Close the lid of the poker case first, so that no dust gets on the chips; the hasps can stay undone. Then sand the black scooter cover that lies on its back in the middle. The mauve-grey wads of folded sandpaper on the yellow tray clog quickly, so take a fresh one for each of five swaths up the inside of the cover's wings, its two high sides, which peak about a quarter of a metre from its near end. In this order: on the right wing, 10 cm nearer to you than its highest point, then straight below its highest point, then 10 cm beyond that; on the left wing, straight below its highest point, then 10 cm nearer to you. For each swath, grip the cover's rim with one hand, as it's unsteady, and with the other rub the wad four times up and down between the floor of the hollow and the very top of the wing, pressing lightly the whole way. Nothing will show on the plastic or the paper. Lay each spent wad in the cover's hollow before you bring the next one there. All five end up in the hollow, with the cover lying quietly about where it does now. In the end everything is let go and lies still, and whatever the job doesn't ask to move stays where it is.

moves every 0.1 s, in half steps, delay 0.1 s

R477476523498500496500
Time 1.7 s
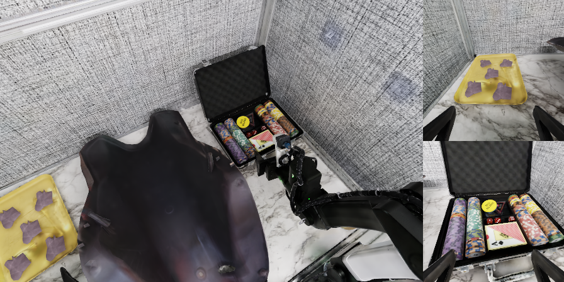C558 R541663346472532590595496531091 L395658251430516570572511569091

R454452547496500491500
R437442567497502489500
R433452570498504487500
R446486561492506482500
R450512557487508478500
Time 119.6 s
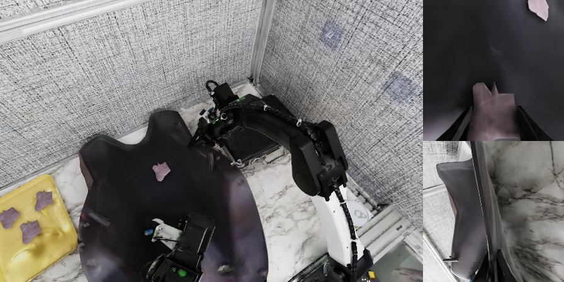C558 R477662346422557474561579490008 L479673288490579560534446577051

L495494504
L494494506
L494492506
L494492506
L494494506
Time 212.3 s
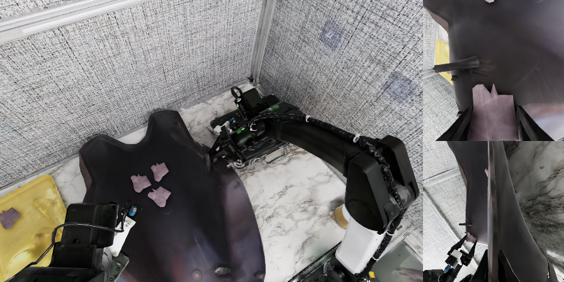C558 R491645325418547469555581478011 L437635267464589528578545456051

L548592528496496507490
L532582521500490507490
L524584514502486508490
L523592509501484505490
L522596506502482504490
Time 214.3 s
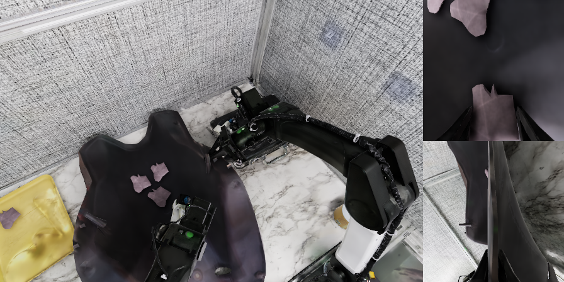C558 R491645325418548469555581478011 L461674280452584525586551493051

L505490508505498499490
L502494504
L503498502
L503498502
L503498502
L503498502
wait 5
L497512494497500501490
L491526488492500502490
L467518473485504514490
L443508459477510528490
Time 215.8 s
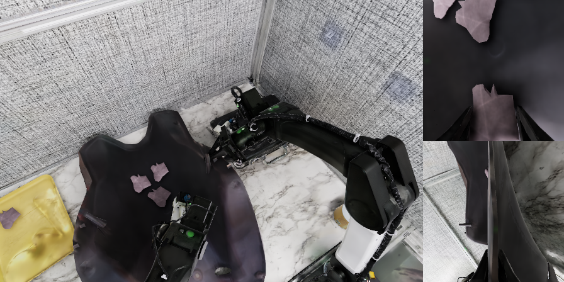C558 R491645325418548469555581478011 L461673281452583527586551496051

L428486453474514536490
L422462454474516536490
L421432456477514535490
L426410461479514532490
L440400467483514525490
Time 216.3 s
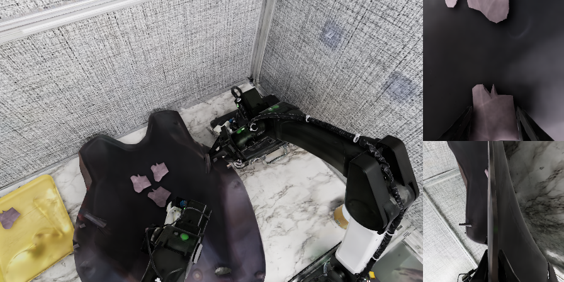C558 R491645325418547469555581478011 L453669277441577523576563484051

L450398471483516520490
L451400469485514514490
L454406468483512509490
L457412467485512503490
L459416467485514498490
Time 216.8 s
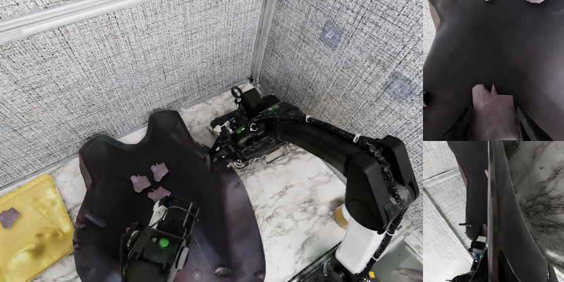C558 R491645325418547469555581478011 L445652274436573523569568475051

L458422461488514493490
L457426458488514488490
L453432454490512482490
L452438451487512478490
L452446448487512474490
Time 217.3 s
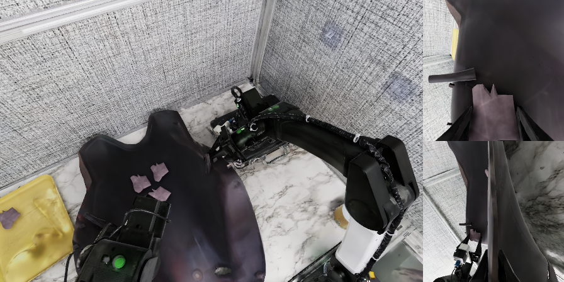C558 R491645325418547469555581478011 L437638270441577526571564471051

L451450445487514471490
L441448442495514465490
L434442443505514461490
L475444464504516470490
L518448490500518481490
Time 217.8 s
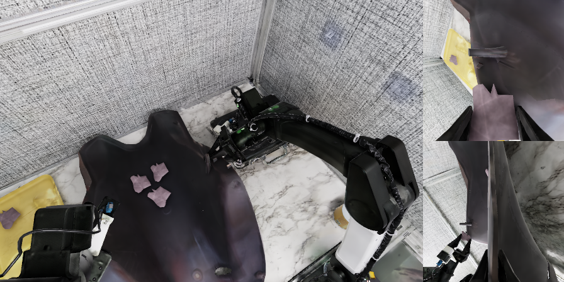C558 R491645325417547469555581478011 L426626264460586531582549471051

L540472503495518488490
L557520517492522486490
L550566513487520487490
L544572512487518487490
L541572513489518487490
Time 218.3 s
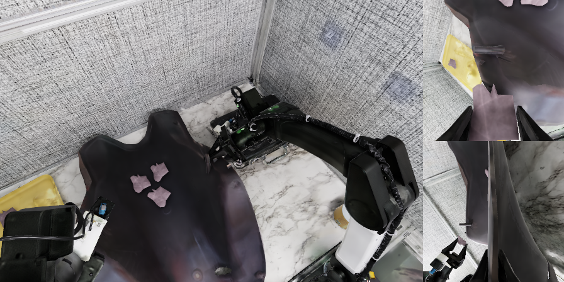C558 R491645325418547469555581478011 L430624263466589532582544465051

L536562517493516484490
L541564522494514494490
L547566527492512505490
L552574533494510510490
L550580537496504511490
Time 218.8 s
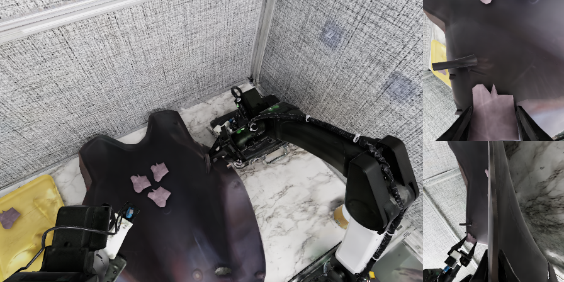C558 R491645325418547469555581478011 L437634265468590529579542456051

L543586533496498511490
L531578530500492512490
L523576523503488511490
L519580516501484510490
L517590510500482507490
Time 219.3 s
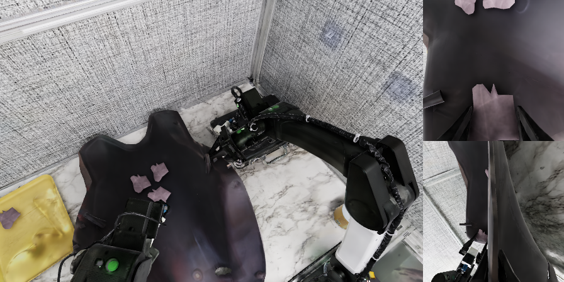C558 R491645325418547469555581478011 L446647271460588527575548454051

L517592510501482505490
L518592506503480502490
L519592504505476499490
L523592504506474497490
L526592504508472495490
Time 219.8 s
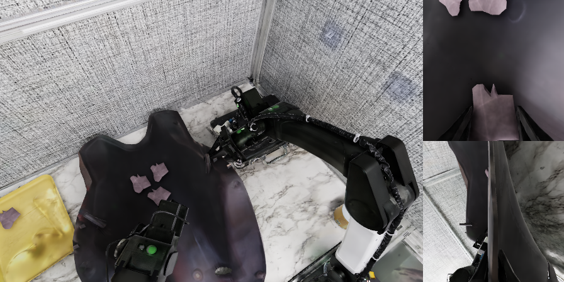C558 R491645325417547469555581478011 L451662274454585526577552463051

L537582512512470491490
L544568519516470489490
L535544516516476489490
L536526521517476487490
L539524525516478484490
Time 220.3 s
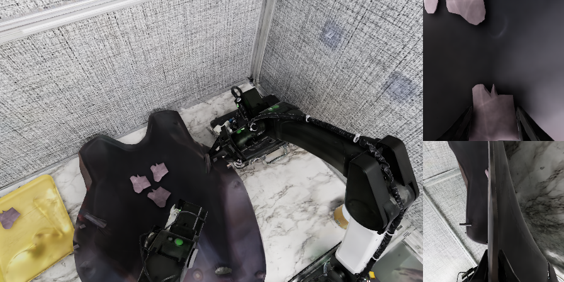C558 R491645325418547469555581478011 L457673277452584525582553479051

L543524525514478485490
L540522519511482486490
L529518510507486488490
L509502505506490494490
L494486503504492500490
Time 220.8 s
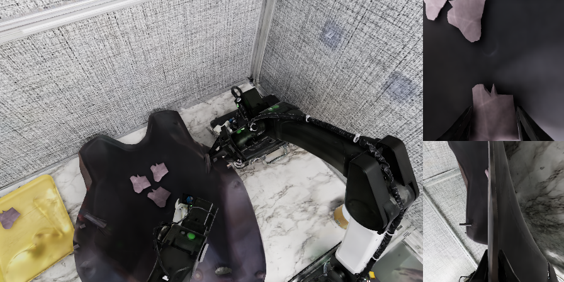C558 R491645325418547469555581478011 L463674281453584528586550492051

L492486502
L493490500
L493496496
L493498496
L493498496
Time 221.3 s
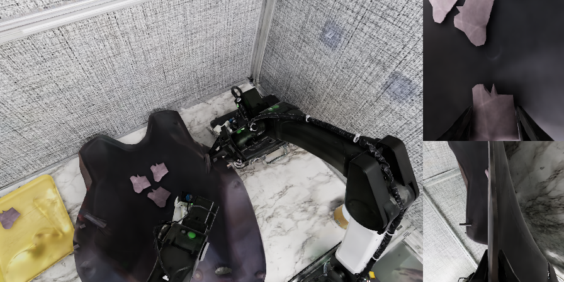C558 R491645325418547469555581478011 L463673282453583529586550496051

L493498496
L497498498
hold
hold
hold
hold
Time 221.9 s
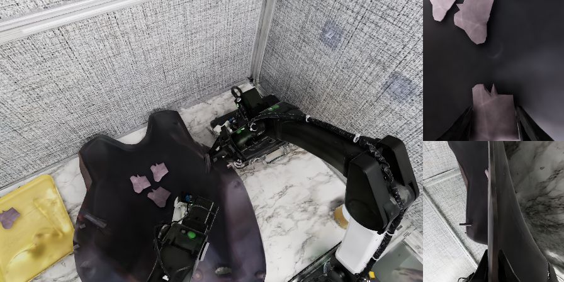C558 R491645325418547469555581478011 L463673281452583528586551495051

L497514494497500501490
L491528488493498500490
L467518473485504514490
L441510458478508526490
L426488452472512535490
L421462453474514536490
L425432458477516535490
L435412464482516531490
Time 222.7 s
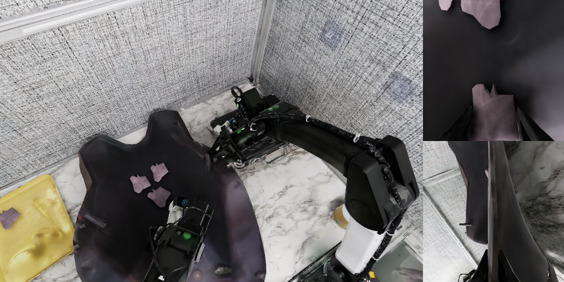C558 R491645325418547469555581478011 L455671277443579523579560487051

L448404470483518525490
L451404469483516520490
L453408473485514514490
L458412473485514510490
L460416469485514503490
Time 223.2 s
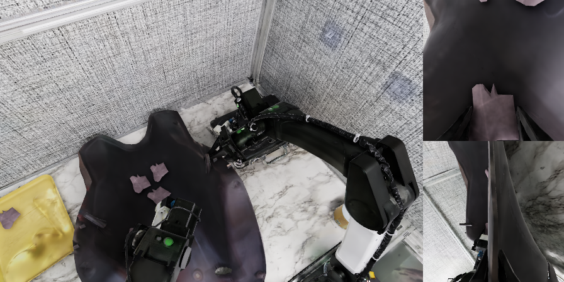C558 R491645325417547469555581478011 L446655274436574523570568477051

L463420469485514498490
L459426464488514493490
L457430458487514490490
L456438456489514484490
L454442452486514480490
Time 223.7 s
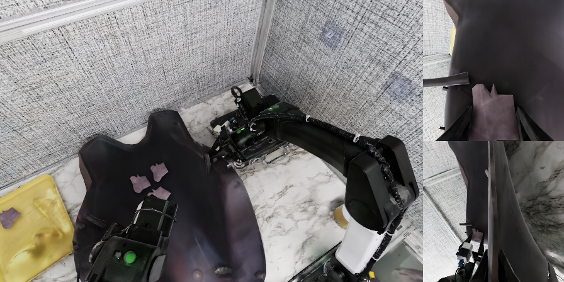C558 R491645325417547469555581478011 L439640270440576525570565472051

L452450451487514474490
L452454448488514472490
L444452446497514466490
L436448446502516462490
L478450471501518470490
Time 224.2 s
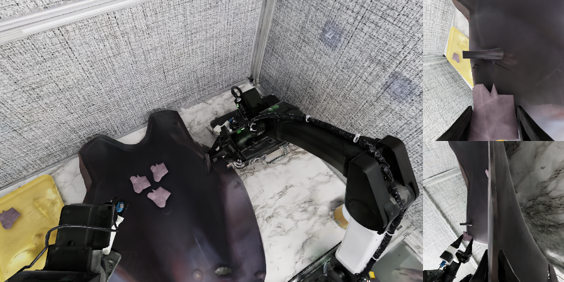C558 R491645325417547469554581478011 L429628265456585530581552472051

L524454495500520481490
L554478515498522487490
L564524526494524487490
L554568523488522486490
L545574522487518487490
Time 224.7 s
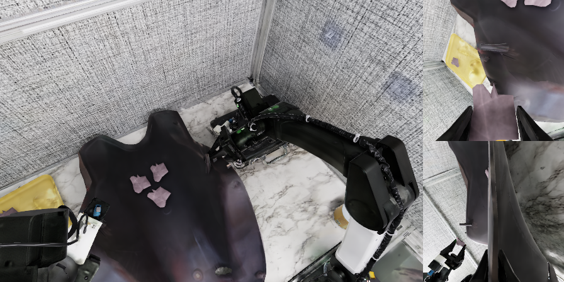C558 R491645325417547469555581478011 L429620262465587534583546467051

L543574521490518485490
L540566523494518483490
L545568526494516494490
L551568535495514504490
L558578539494510510490
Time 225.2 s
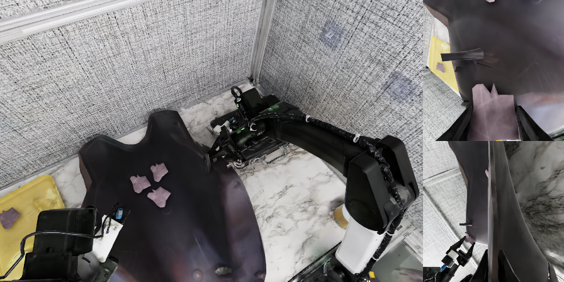C558 R491645325417547469555581478011 L435632264470591529582540458051

L550582541495504513490
L550594541495500509490
L540588535498494511490
L529584526501490510490
L526590520502486508490
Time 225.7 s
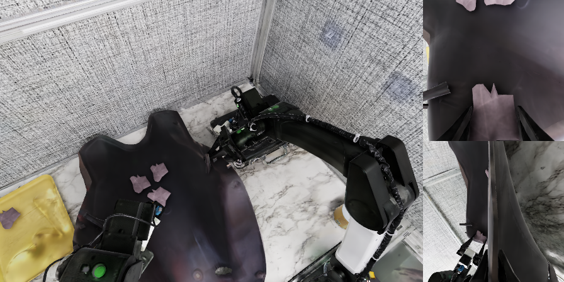C558 R491645325417547469554581478011 L444644269462589526575546453051

L523596516501484505490
L523604511500482504490
L523602509502480501490
L522602506503478499490
L525600505506474497490
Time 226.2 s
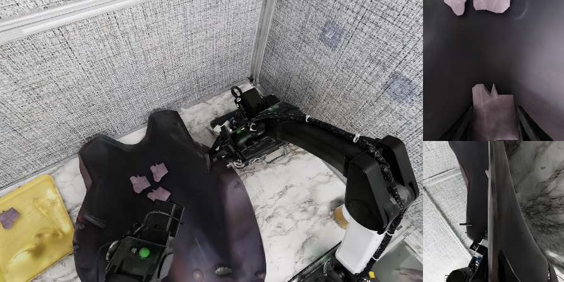C558 R491645325417547469554581478011 L449658273455586526576552461051

L528598507508472495490
L540588514512470491490
L549574520514472488490
L539552516513478489490
L542532523517478487490
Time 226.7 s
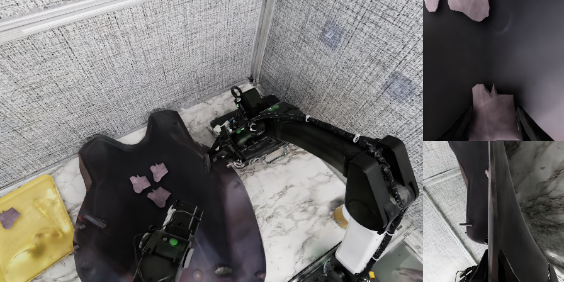C558 R491645325417547469554581478011 L456672276453585524582552476051

L543526525518478485490
L545524526515480486490
L542522523513482487490
L530518516509486489490
L510504506505490496490
